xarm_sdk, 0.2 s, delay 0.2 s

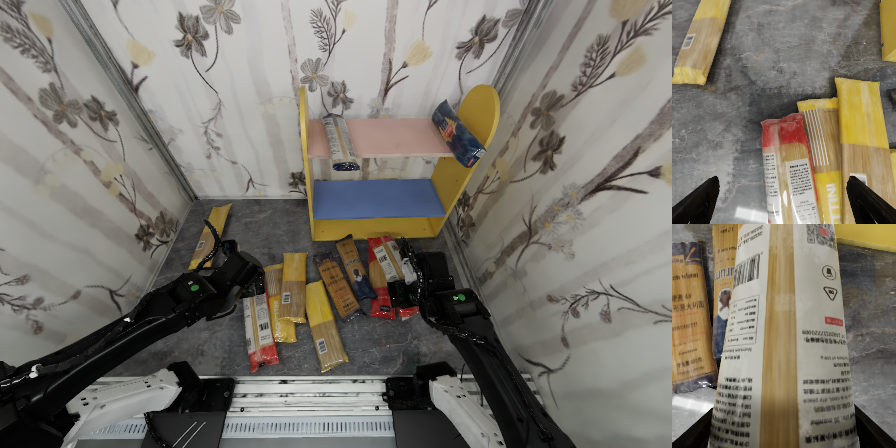R 239 -262 154, 53 12 -84, 21 -98 0, 78. L 259 198 166, 62 12 -78, 18 -98 -2, 94. Camera -58 -61 800, 64 -1 -77, -1 -100 1
right.set_servo_cartesian([238.9, -261.8, 154.1, 179.9, -32.9, 12.4])
right.set_gripper_position(704)
left.set_servo_cartesian([258.9, 197.7, 166.2, -178.7, -38.9, 9.4])
left.set_gripper_position(845)

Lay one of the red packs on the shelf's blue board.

right.set_servo_cartesian([270.2, -329.1, 203.5, 182.3, -43.0, 7.3])
right.set_gripper_position(343)
left.set_gripper_position(850)
